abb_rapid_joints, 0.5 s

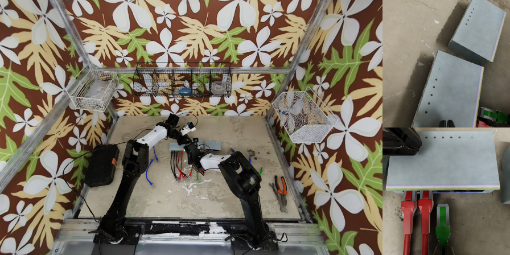R joints 38 120 70 -5 22 27, 416 -44 20, 63 5 -77, 9 -100 0, 6. L joints -21 149 127 -40 41 31, 506 -6 45, 7 -73 -69, -90 -33 27, 0. Camera -97 -48 886, 65 4 -76, 4 -100 -2
T_ROB_R: MoveAbsJ [38.1,119.8,70.3,-5.4,21.7,26.6], vmax, fine, tool0;
T_ROB_R: g_MoveTo 5.6;
T_ROB_L: MoveAbsJ [-20.9,149.3,127.2,-40.1,40.6,31.4], vmax, fine, tool0;
T_ROB_L: g_MoveTo 0.0;

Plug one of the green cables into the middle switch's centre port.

T_ROB_R: MoveAbsJ [37.7,120.1,71.3,-5.9,21.4,25.6], vmax, fine, tool0;
T_ROB_R: g_MoveTo 0.0;
T_ROB_L: MoveAbsJ [-21.0,149.3,127.7,-40.4,40.5,31.4], vmax, fine, tool0;
